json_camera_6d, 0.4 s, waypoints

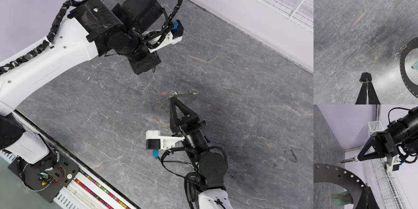R 45 -6 608, -43 -89 13, 20 -24 -95, 2. L -13 -121 636, 36 11 93, 39 88 -26, 1. Camera 769, 0 -27 -96
{"right": {"position": [0.045, -0.006, 0.608], "rotation": [-0.880, 0.382, -0.283, 0.204, -0.236, -0.950], "gripper": 0.002}, "left": {"position": [-0.013, -0.121, 0.636], "rotation": [0.847, -0.454, -0.276, 0.391, 0.884, -0.256], "gripper": 0.001}}

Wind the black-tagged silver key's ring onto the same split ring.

{"right": {"position": [0.043, 0.003, 0.624], "rotation": [-0.886, 0.388, -0.253, 0.170, -0.237, -0.956], "gripper": 0.000}, "left": {"position": [-0.003, -0.074, 0.618], "rotation": [0.886, -0.456, -0.086, 0.424, 0.871, -0.250], "gripper": 0.000}}
